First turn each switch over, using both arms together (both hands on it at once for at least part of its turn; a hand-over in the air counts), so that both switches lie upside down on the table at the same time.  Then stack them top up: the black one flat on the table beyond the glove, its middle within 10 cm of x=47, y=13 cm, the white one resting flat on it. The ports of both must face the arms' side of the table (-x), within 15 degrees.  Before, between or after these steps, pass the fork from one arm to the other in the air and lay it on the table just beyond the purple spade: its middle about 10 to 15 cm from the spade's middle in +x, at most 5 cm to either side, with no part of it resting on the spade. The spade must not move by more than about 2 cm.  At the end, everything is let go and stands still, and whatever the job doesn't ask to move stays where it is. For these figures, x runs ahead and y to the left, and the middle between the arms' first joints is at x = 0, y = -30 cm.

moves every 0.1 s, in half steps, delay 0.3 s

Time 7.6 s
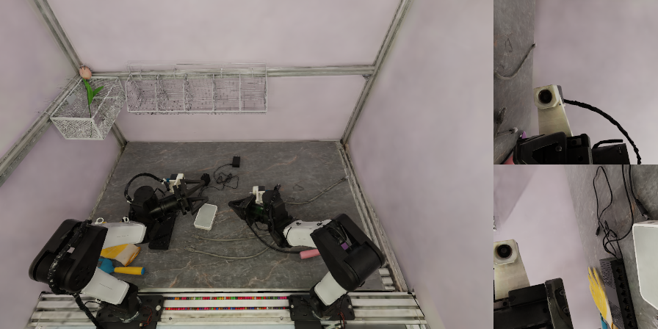C551 R482683362413520545512597480000 L462670366590503543501400504093

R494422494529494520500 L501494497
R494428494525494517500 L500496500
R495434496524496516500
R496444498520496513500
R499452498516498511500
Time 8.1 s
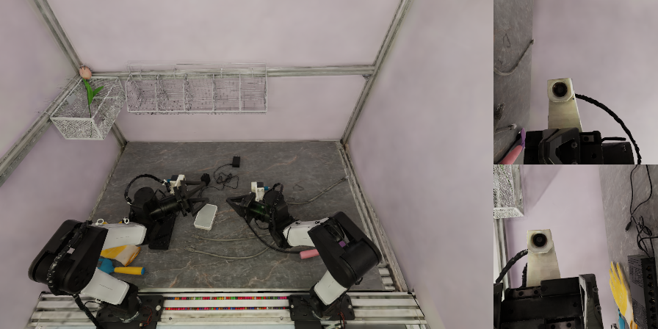C551 R480677362411510544506599489000 L462670365591502542501400503093

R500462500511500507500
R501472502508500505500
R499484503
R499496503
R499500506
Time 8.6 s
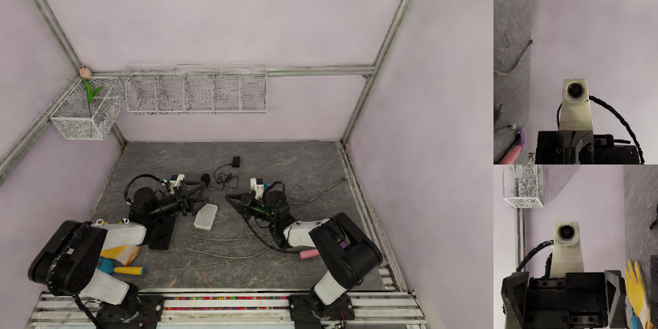C551 R480670361410502543501600497000 L462670365591502542501400503093

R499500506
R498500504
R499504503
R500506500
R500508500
